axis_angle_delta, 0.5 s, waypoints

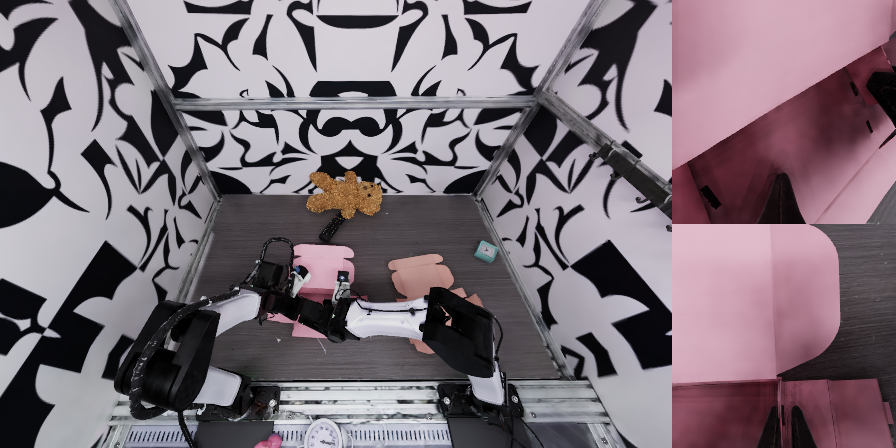R 259 36 33, 69 -12 -72, -14 -99 4, 11. L 246 152 16, 18 -58 -80, -52 -74 42, 0. Camera -48 65 802, 62 -1 -78, -1 -100 0

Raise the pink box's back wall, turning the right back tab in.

right position: 0.4 0.5 0.0; rotation: 0.30 -0.73 -0.62 2.0; gripper: 1.6
left position: 0.0 0.6 -0.9; rotation: 0.95 0.14 0.29 3.3
